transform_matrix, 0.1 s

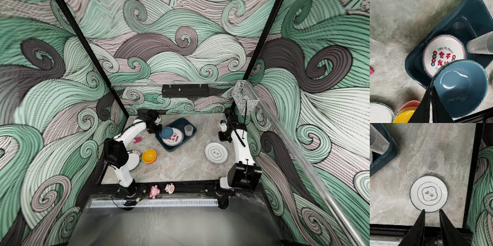R 298 -344 206, 32 3 -95, 9 -100 0, 27. L 401 142 160, 29 -19 -94, -9 -98 17, 5. Camera -135 -70 894, 65 0 -76, -1 -100 -1
right matrix: 0.942 0.089 0.323 0.298 0.084 -0.996 0.031 -0.344 0.324 -0.002 -0.946 0.206; gripper: 0.027
left matrix: 0.953 -0.090 0.291 0.401 -0.033 -0.980 -0.194 0.142 0.303 0.175 -0.937 0.160; gripper: 0.005

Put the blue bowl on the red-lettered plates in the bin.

right matrix: 0.942 0.089 0.324 0.298 0.084 -0.996 0.031 -0.344 0.325 -0.002 -0.946 0.207; gripper: 0.028
left matrix: 0.966 -0.067 0.251 0.415 -0.023 -0.985 -0.173 0.131 0.259 0.161 -0.952 0.147; gripper: 0.000
